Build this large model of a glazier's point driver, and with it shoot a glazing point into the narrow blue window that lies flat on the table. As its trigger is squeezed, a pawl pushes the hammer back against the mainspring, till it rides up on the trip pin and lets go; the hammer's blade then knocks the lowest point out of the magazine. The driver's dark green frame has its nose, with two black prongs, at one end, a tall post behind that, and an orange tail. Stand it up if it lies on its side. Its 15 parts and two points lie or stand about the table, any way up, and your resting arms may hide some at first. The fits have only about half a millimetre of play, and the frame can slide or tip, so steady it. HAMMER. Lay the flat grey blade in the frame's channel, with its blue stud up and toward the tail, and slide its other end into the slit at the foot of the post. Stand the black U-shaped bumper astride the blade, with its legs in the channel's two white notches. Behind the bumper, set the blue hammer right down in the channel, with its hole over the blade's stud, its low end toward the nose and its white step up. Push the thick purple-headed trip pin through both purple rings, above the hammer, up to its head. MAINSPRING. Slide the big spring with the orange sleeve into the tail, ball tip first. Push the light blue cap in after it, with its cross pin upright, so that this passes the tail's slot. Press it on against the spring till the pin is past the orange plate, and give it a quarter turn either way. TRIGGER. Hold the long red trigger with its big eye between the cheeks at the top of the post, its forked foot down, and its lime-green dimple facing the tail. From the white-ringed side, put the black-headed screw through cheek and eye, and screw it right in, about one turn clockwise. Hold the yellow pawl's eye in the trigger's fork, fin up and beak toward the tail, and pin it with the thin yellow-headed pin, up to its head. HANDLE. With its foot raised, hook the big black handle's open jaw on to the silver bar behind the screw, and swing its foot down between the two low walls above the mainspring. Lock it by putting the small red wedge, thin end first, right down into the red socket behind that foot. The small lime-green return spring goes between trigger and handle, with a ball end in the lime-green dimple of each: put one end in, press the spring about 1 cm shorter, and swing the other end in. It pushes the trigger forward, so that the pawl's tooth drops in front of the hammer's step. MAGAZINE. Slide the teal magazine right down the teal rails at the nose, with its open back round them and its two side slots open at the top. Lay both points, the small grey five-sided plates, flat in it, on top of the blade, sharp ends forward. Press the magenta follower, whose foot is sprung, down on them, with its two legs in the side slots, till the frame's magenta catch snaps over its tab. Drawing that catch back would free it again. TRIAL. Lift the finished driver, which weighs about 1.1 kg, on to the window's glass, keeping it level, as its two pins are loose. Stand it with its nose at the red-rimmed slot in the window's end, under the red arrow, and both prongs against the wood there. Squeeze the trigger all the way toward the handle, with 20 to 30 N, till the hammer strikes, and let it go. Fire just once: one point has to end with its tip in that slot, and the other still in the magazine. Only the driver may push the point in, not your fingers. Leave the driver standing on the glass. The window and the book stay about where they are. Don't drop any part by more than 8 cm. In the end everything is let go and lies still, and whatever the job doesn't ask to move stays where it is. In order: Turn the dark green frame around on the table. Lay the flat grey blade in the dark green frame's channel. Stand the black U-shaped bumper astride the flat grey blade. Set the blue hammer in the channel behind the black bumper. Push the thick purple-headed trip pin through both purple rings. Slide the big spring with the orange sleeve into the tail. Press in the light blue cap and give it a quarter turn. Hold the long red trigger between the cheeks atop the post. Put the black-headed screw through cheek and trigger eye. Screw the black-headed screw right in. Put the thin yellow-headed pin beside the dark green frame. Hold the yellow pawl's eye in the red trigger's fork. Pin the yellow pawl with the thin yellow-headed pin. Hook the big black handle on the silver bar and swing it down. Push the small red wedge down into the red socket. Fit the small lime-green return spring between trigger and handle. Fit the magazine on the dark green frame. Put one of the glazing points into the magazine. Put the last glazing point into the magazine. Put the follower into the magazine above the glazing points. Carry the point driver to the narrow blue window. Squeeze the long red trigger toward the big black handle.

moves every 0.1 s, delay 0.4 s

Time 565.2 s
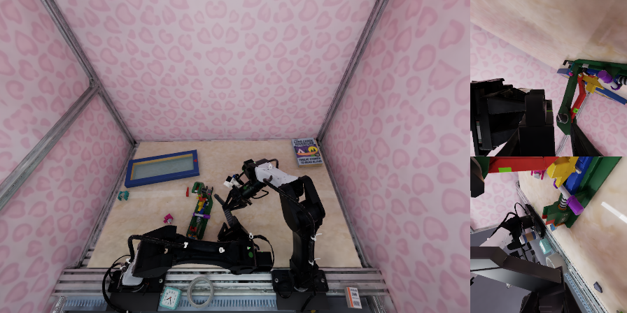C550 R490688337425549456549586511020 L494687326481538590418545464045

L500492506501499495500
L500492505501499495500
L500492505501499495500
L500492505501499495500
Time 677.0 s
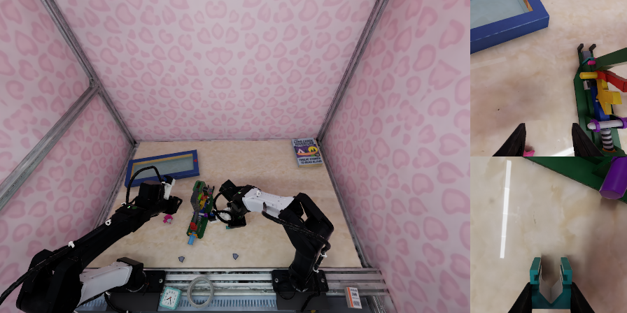C550 R496713333473596499483497598036 L436698352527576559595487473048

R506507494
R506506494
R506507494
R505505495
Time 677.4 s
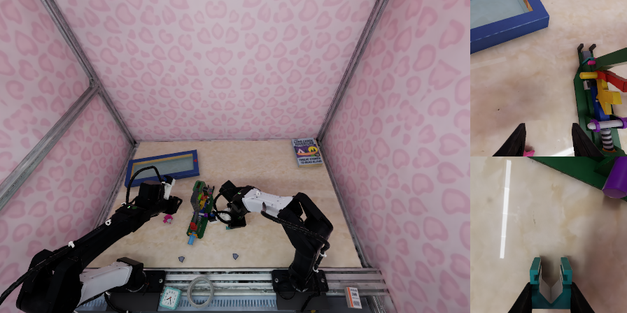C550 R495714333473596499483496598036 L436698352527576559595487473048

R503503497
R502501499
R502501499
R502501499
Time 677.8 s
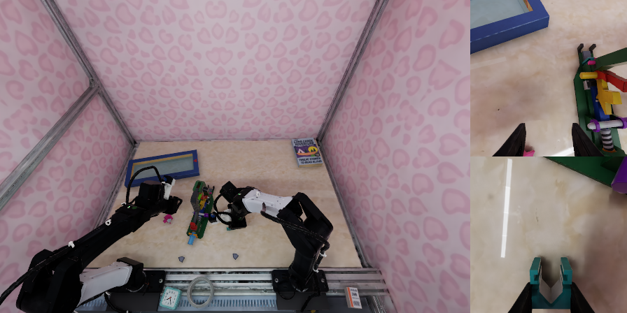C550 R496715332474597498483498598036 L436698352527576559595487473048

R501501498
R501501498
R501501498
R502501499
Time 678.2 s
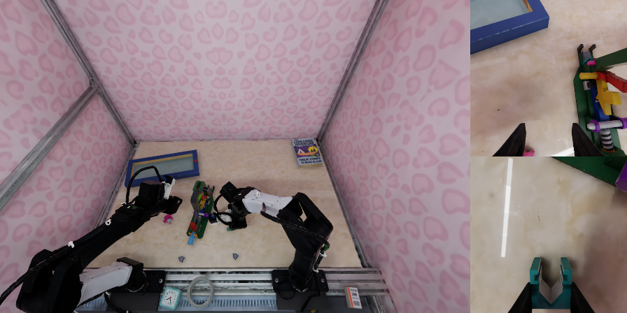C550 R496715332474597498482498598036 L436698352527576559595487473048

R502501499
R501501499
R501501498
R501501498499499499514
R501501499499500499514
R501501499499500499513
R499499501
R497497503
R497497503
R497497503
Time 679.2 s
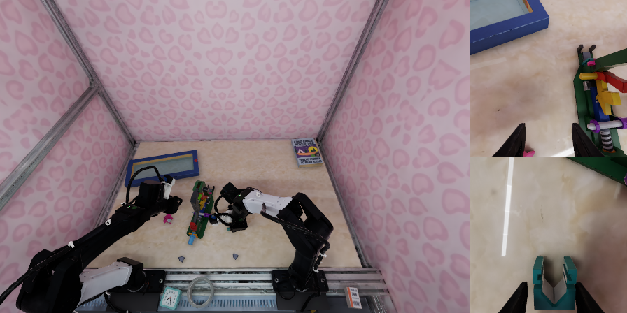C550 R497716330475597496482499598048 L436698352527576559595487473048

R497497504
R497496504
R497497503
R498498502
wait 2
R501495501
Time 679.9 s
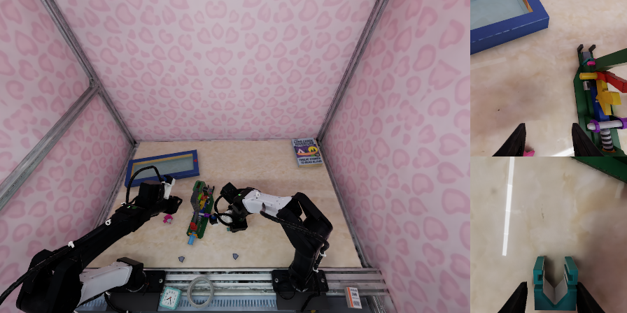C550 R497716331475597497482498598048 L436698352527576559595487473048

R503491502
R505482503
R507475502
R510468513498502505500
R511463522496504509500
R511465531493505513500
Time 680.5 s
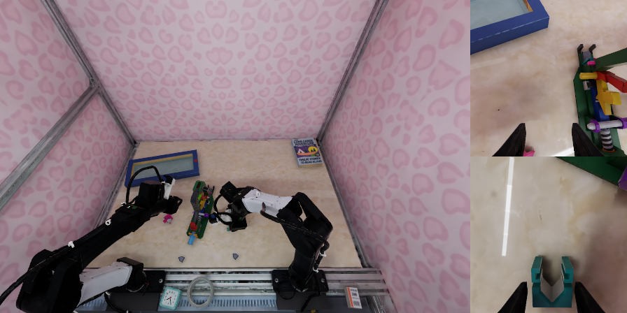C550 R497714332475597497481499598048 L436698352527576559595487473048

R508469531491504515500
R505477525489501515500
R505488523486501515500
R505494525485501516500
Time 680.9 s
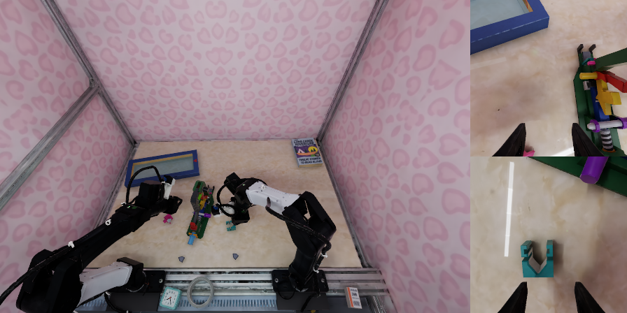C550 R500705340469595497488500599048 L436698352527576559595487473048

R503495522486501515500
R502497520488501515500
R500497514489501514500
R499497512489501514500
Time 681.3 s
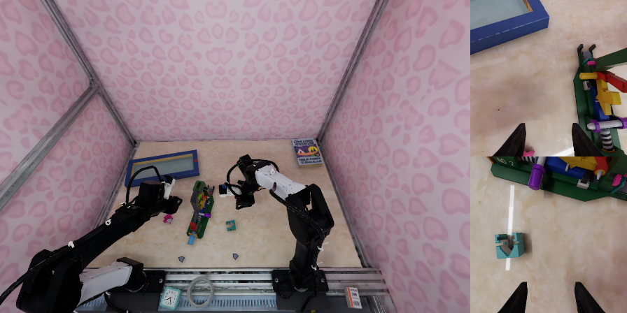C550 R503700353456589491493507600048 L436698352527576559595487473048

R500498510490501512500
R499498507492501510500
R498497500494500508500
R498496499494500507500
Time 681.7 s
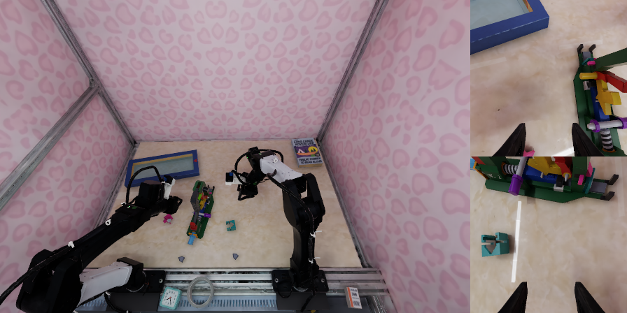C550 R504700362446582484495515599048 L436698352527576559595487473048

R499496501494501507500
R500498504494501506500
R501499503494501506500
R500499503494501506500
